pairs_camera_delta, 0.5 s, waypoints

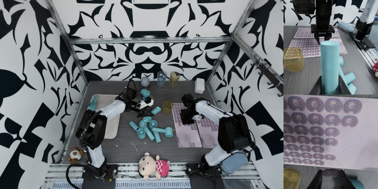R 295 191 903, -4 58 81, 9 81 -58, 27. L 68 118 814, 92 36 16, -16 71 -69, 22. Camera 887, 0 -62 -78

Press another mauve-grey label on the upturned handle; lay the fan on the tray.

R: position x=-72 y=-73 z=-94 rotation rx=+9.3 ry=-31.8 rz=-20.5 grip=-7 | L: position x=+0 y=+0 z=+0 grip=-11
